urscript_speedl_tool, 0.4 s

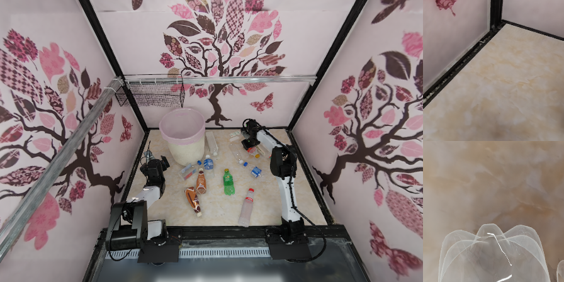R 255 856 671, -1 95 33, 90 -13 42, 58. L -340 752 481, -43 35 83, 88 -4 48, 89. Camera 897, -1 77 64, 100 1 0

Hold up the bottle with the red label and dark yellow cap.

speedl(in_tool([0.034, -0.013, -0.131, 0.04, 0.08, 0.14]), a=5) # right
rq_move(118) # right
speedl(in_tool([0.000, 0.000, 0.000, 0.00, 0.00, 0.00]), a=5) # left
rq_move(3) # left
